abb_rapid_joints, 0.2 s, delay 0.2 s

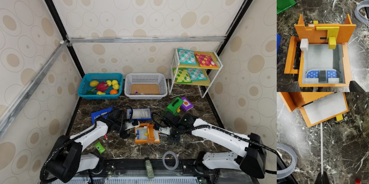R joints 52 73 54 -63 5 -22, 153 -137 114, 14 6 -99, 95 -30 11, 1. L joints -25 73 34 -24 43 53, 192 87 96, 1 -76 -65, -100 -3 1, 65. Camera -122 65 875, 64 0 -77, 0 -100 0
T_ROB_R: MoveAbsJ [51.9,72.6,53.8,-62.8,5.1,-22.1], vmax, fine, tool0;
T_ROB_R: g_MoveTo 1.1;
T_ROB_L: MoveAbsJ [-25.3,72.6,34.3,-24.2,42.5,52.6], vmax, fine, tool0;
T_ROB_L: g_MoveTo 65.2;

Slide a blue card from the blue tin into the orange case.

T_ROB_R: MoveAbsJ [51.2,77.4,53.6,-60.8,2.9,-33.8], vmax, fine, tool0;
T_ROB_R: g_MoveTo 0.0;
T_ROB_L: MoveAbsJ [-25.3,72.6,34.7,-24.2,42.5,52.6], vmax, fine, tool0;
T_ROB_L: g_MoveTo 66.3;
